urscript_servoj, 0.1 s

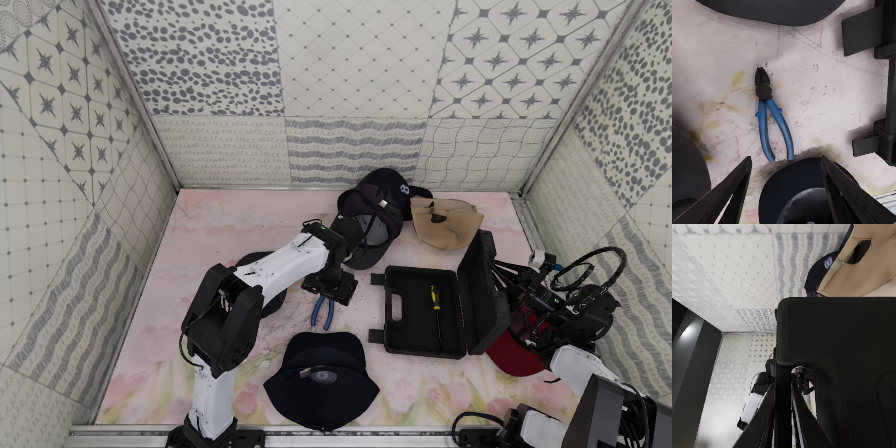R joints -26 68 20 50 -70 91, 307 -282 221, 74 68 1, 0 1 -100, 18. L joints -37 113 90 -62 0 -13, 313 68 80, 7 -6 -100, -41 -91 2, 73. Camera -109 69 884, 63 -1 -78, 0 -100 1
servoj([-0.4596, 1.1909, 0.3494, 0.8693, -1.2136, 1.5943]) # right
rq_move(207) # right
servoj([-0.6458, 1.9666, 1.5685, -1.0811, -0.0078, -0.2302]) # left
rq_move(52) # left

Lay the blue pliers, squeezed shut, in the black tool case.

rq_move(248) # right
servoj([-0.6195, 1.8985, 1.5493, -1.1207, -0.0298, -0.1831]) # left
rq_move(51) # left
